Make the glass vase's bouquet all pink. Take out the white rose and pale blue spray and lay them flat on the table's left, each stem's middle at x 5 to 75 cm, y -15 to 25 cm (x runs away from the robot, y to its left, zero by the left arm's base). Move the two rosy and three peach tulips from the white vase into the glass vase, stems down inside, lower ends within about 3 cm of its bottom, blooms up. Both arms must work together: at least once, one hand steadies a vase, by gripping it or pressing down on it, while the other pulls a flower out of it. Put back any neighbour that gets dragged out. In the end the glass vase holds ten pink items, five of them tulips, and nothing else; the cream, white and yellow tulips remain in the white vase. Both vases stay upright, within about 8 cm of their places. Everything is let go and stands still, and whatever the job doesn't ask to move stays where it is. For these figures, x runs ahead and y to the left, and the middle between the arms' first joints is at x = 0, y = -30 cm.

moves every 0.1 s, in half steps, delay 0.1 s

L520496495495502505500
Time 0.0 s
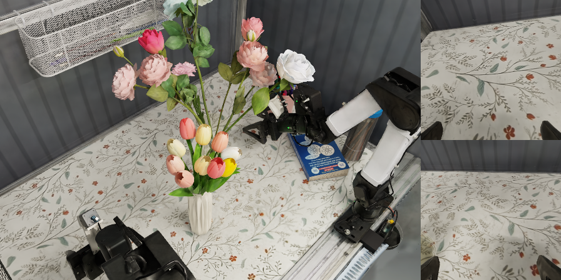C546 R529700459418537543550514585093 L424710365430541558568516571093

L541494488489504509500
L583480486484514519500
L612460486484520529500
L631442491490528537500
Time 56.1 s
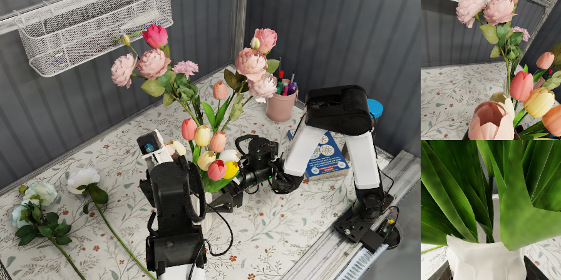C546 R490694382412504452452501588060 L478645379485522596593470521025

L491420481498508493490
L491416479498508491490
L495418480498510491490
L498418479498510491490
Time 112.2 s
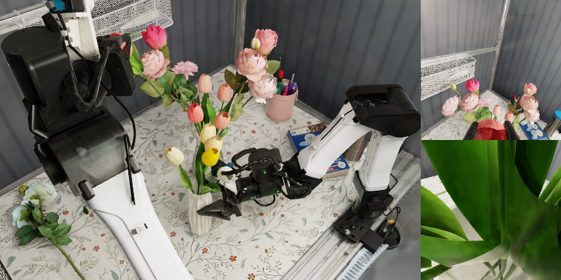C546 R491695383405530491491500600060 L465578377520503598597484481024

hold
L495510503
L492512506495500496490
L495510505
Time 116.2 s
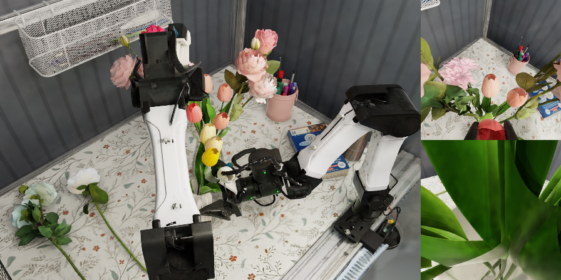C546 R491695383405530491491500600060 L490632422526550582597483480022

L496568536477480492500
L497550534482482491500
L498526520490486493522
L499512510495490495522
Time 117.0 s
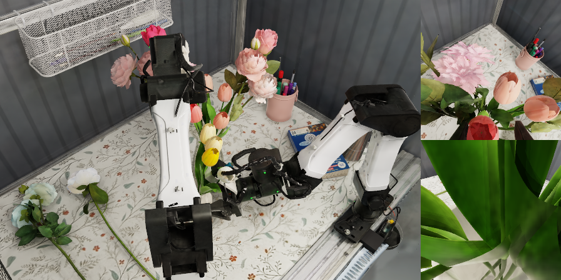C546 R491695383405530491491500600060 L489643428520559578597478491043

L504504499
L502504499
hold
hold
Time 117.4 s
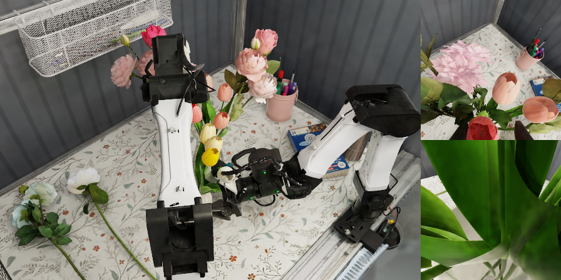C546 R491695383405530491491500600060 L489643429520559578597477493043

hold
hold
hold
hold
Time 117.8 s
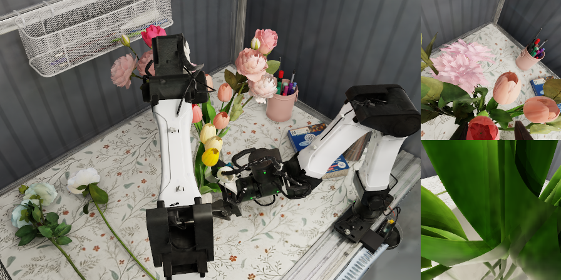C546 R491695383405530491491500600060 L489644428519559578597477493043

hold
hold
R500500500500500500514 L496492478498502499500
R500498500 L493486457494504498500
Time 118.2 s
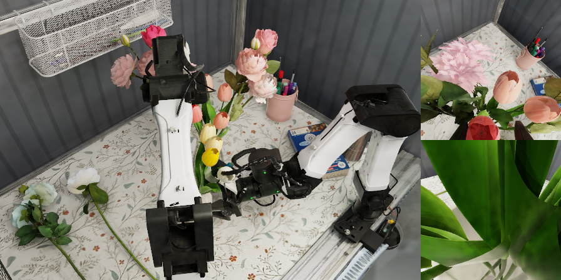C546 R491696383405530491491500600062 L489644428519560578597477494043

R506490500498500506514 L488464424494506498500
R506458502495500517506 L484434400499506498500
R524454503495500519513 L473410382506504500500
R536448504495500519511 L470404375508502500500
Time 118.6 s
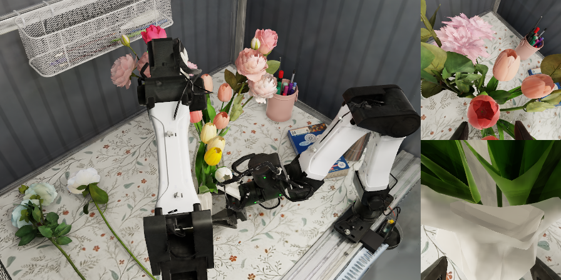C546 R494703383408538492490499600078 L489644421521564574597475494043

R548438507496498522507 L475420402510502503500
R553436511495498524500 L482440431509502505500
R562442515495498519500 L491474464
R568448517493496517500 L496496484
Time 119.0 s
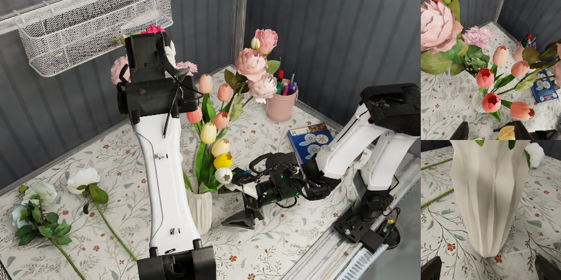C546 R507704385409540492491499600089 L484628405519559578597477494043

R551436516494498521500 L496502493
R537430515497500526500 L495496495
R513438506498498522500 L495494495
R500450500497498518500 L495492495
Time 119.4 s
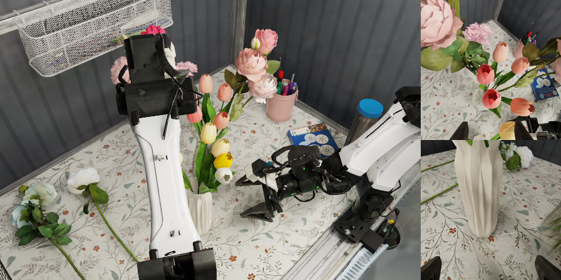C546 R517701389407537493492499600089 L484629404519560577597477494043

R490458497496498515500 L497492497
R489458495496498515500 L499492498
R488456497495498517500 L501492498
R488456497495498517500 L501492498
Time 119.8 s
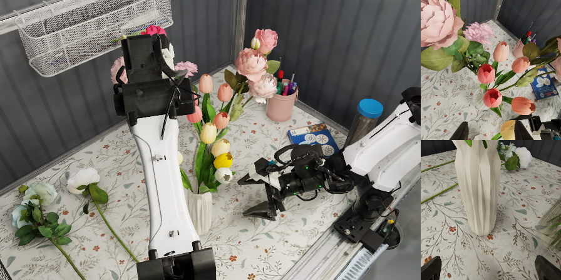C546 R518700389407537493492499600089 L483629403520560577597477493043

R488456497497498518500 L501494498
R488460497498498516500 L500494500
R490468499497500512500 L501494498
R492480500498500508500 L500494500
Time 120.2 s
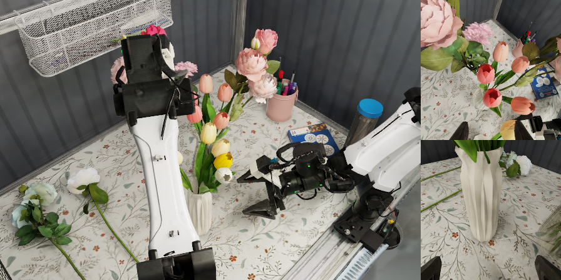C546 R518697389406532492491499600089 L483629403520560577597477493043

R494486500 L501494498
R496490501 L500494500
R496494501 L500494500
R498496501 L500496500
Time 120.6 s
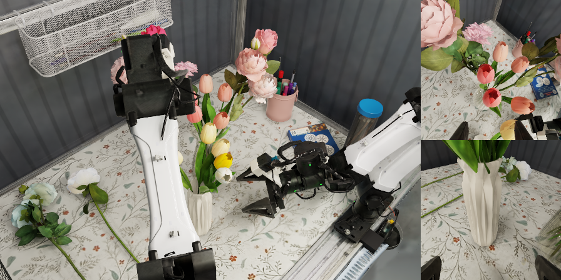C546 R517695389405530492491500600089 L483629403520560578597477492043

hold
hold
hold
hold
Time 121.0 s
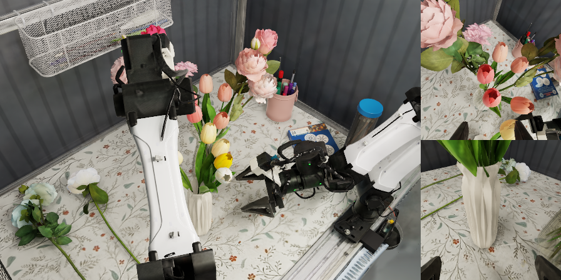C546 R517695389405529492491500600089 L483628403520560578597477492043

hold
hold
hold
hold
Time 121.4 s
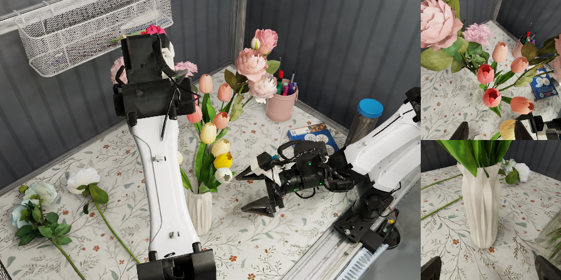C546 R517695389405529492491500600089 L484628403520560578597477492043

R500504500
hold
R500504500
hold
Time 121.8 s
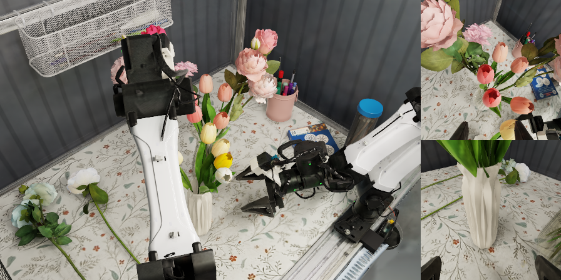C546 R517695389405529492491500600089 L483628403520560578597477492043

hold
hold
hold
hold
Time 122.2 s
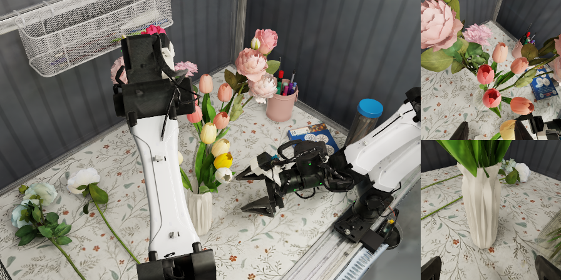C546 R517695389405529492491500600089 L483628403520559578597477492043

done
